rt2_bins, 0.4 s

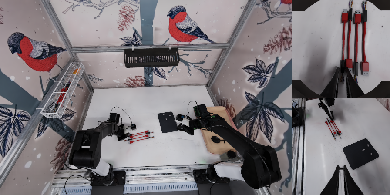R 253 -136 142, 17 68 -72, 97 -26 -2, 12. L 268 209 20, 16 -45 -88, -97 -23 -6, 15. Camera -101 73 891, 64 0 -77, -2 -100 -1

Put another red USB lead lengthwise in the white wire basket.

0 128 128 128 128 128 128 255 128 128 128 128 128 128 213
